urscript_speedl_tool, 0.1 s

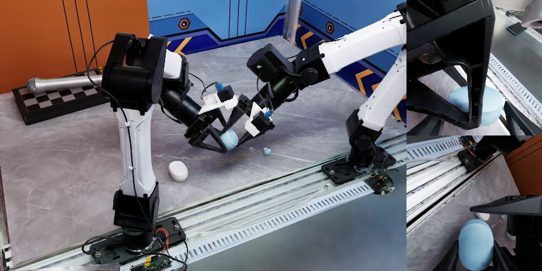R 75 661 851, -69 65 -32, -72 -63 28, 41. L 54 673 845, 78 56 -28, -21 -20 -96, 75. Camera 790, 0 61 79, 100 0 0

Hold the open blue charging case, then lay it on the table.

speedl(in_tool([0.000, 0.000, 0.000, 0.00, 0.00, 0.00]), a=5) # right
rq_move(155) # right
speedl(in_tool([0.000, 0.000, 0.000, 0.00, 0.00, 0.00]), a=5) # left
rq_move(76) # left
